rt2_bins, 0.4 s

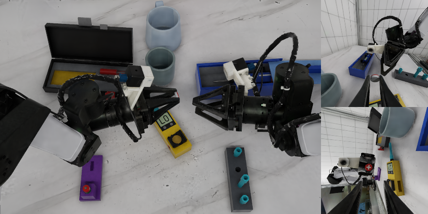R 333 -81 108, 19 96 -19, 8 -21 -97, 44. L 352 -21 112, 28 -96 -1, -95 -28 11, 19. Camera 10 -4 703, 47 1 -88, 0 -100 -1

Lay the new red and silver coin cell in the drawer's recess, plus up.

0 130 130 122 135 162 98 136 128 128 128 128 128 128 220
